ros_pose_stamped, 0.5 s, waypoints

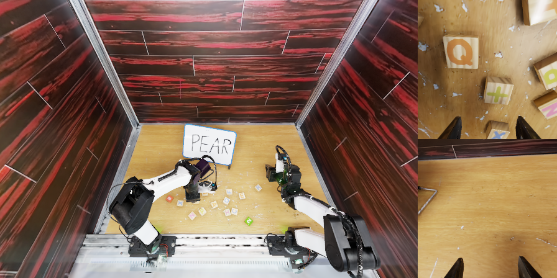R 344 -275 100, 88 10 -46, 8 -99 -7, 52. L 205 134 51, -1 2 -100, -99 -13 1, 52. Camera -112 55 891, 63 0 -78, 0 -100 0
right_pose: {position: {x: 0.3439, y: -0.2753, z: 0.1005}, orientation: {x: -0.855, y: -0.018, z: -0.515, w: 0.049}}
right_gripper: {position: 0.0519}
left_pose: {position: {x: 0.2046, y: 0.1344, z: 0.0509}, orientation: {x: -0.753, y: 0.658, z: 0.010, w: 0.003}}
left_gripper: {position: 0.0517}

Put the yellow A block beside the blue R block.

right_pose: {position: {x: 0.2494, y: -0.1186, z: 0.0769}, orientation: {x: -0.965, y: -0.104, z: -0.237, w: 0.035}}
right_gripper: {position: 0.0518}
left_pose: {position: {x: 0.3191, y: 0.2712, z: 0.0748}, orientation: {x: -0.880, y: 0.475, z: 0.004, w: 0.002}}
